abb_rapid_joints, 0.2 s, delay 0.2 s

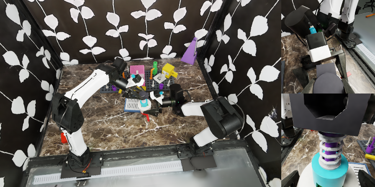R joints 19 85 26 39 -64 -19, 239 -49 155, 5 99 -16, 100 -5 0, 90. L joints -33 106 95 -63 62 71, 244 -32 247, -38 -82 -43, -91 42 1, 36. Camera -160 3 880, 55 -4 -84, -9 -100 -1
T_ROB_R: MoveAbsJ [19.3,84.8,25.9,38.9,-64.4,-19.1], vmax, fine, tool0;
T_ROB_R: g_MoveTo 89.6;
T_ROB_L: MoveAbsJ [-33.3,105.9,95.5,-62.7,62.2,71.1], vmax, fine, tool0;
T_ROB_L: g_MoveTo 35.6;

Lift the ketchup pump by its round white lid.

T_ROB_R: MoveAbsJ [19.3,84.8,26.0,38.9,-64.4,-19.1], vmax, fine, tool0;
T_ROB_R: g_MoveTo 47.7;
T_ROB_L: g_MoveTo 0.0;
